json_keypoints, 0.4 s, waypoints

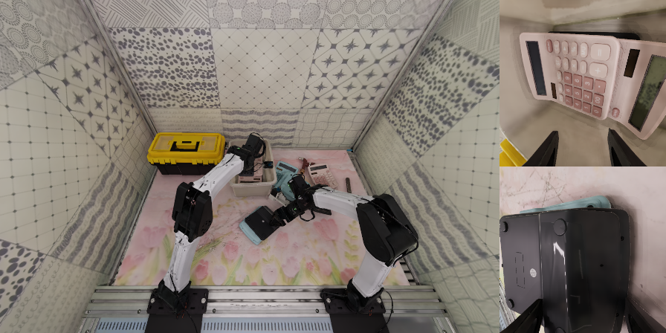R 280 -61 36, -11 60 -79, 57 -61 -55, 79. L 503 74 129, 54 2 -84, -84 0 -54, 49. Camera -44 60 799, 63 0 -77, 0 -100 0
{"right": {"points": [293.2, -132.8, 130.6, 251.7, -30.2, 62.8, 307.8, -90.8, 8.7]}, "left": {"points": [437.7, 71.3, 230.0, 473.8, 73.9, 110.5, 531.9, 73.8, 148.1]}}

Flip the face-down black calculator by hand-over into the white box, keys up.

{"right": {"points": [292.7, -132.7, 128.2, 256.9, -38.2, 52.8, 300.7, -86.8, 11.1]}, "left": {"points": [431.4, 71.8, 240.5, 463.6, 74.0, 119.6, 523.8, 74.1, 156.2]}}
